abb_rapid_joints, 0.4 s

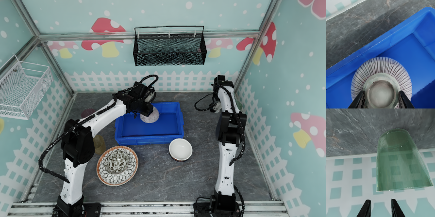R joints -8 145 136 -68 44 -102, 511 -489 116, 7 -71 -70, 100 1 9, 28. L joints -32 123 110 -40 1 1, 474 9 147, 49 -31 -82, -53 -85 0, 41. Camera -127 -69 884, 64 0 -77, -1 -100 0
T_ROB_R: MoveAbsJ [-7.6,144.6,136.4,-68.4,43.5,-101.9], vmax, fine, tool0;
T_ROB_R: g_MoveTo 27.7;
T_ROB_L: MoveAbsJ [-32.3,123.5,109.7,-40.0,0.5,0.7], vmax, fine, tool0;
T_ROB_L: g_MoveTo 40.5;

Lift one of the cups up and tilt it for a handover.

T_ROB_R: MoveAbsJ [-9.9,145.7,133.9,-63.6,43.3,-104.7], vmax, fine, tool0;
T_ROB_R: g_MoveTo 28.1;
T_ROB_L: MoveAbsJ [-32.3,124.6,100.6,-28.6,0.5,0.5], vmax, fine, tool0;
T_ROB_L: g_MoveTo 0.0;
